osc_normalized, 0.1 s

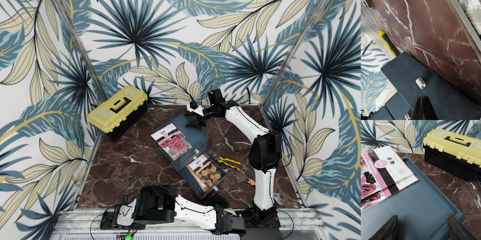R 416 12 236, -2 90 -44, 100 5 6, 69. L 97 -121 63, 77 -19 -61, -41 59 -70, 0. Camera -114 62 894, 63 -2 -78, -1 -100 1

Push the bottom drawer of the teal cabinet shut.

[0.000, 0.000, 0.000, 0.000, 0.000, 0.000, -0.56, 0.050, 0.038, -0.007, -0.010, -0.008, -0.002, 1.00]
